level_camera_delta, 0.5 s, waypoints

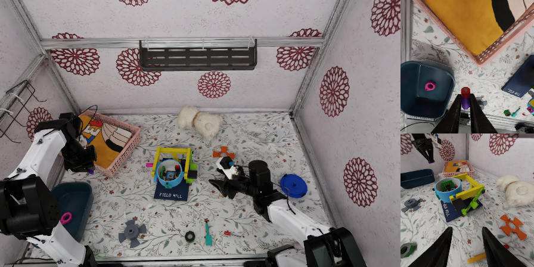R 57 745 425, -77 38 51, 55 -1 84, 50. L -414 739 457, 4 100 9, 93 -6 37, 13. Camera 900, 0 76 65, 100 0 0

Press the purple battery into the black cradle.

R500500500500500500501 L678440531504528487487
